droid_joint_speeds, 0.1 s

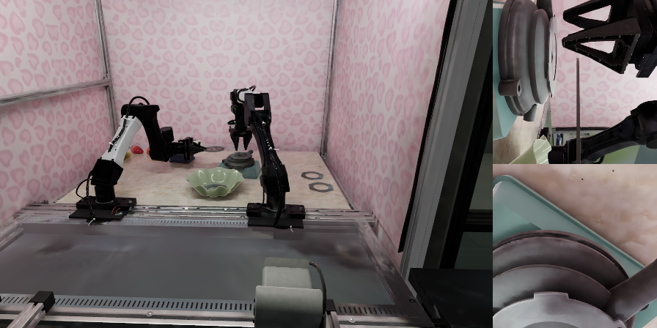R joints 21 140 139 -88 0 -8, 441 -138 113, 1 1 -100, 48 -88 0, 40. L joints -15 136 65 79 79 -98, 397 28 114, -6 -100 2, 2 2 100, 2. Camera -998 -292 536, 94 8 -33, 9 -100 0

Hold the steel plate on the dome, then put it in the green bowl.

[0.02, 0.06, 0.11, -0.07, 0.04, 2.08, 0.55, 0.00, 0.00, 0.00, 0.00, 0.00, 0.00, 1.00]
